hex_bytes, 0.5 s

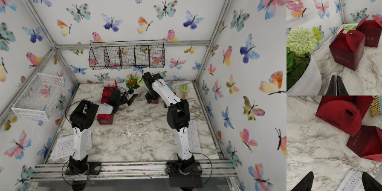R 73 737 561, 17 96 20, 89 -24 39, 81. L -77 780 629, 79 23 57, 51 26 -82, 5. Camera 893, -2 78 63, 100 3 0

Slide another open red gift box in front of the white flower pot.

8008008008008008001CF7FA8008008027F97FBF4C
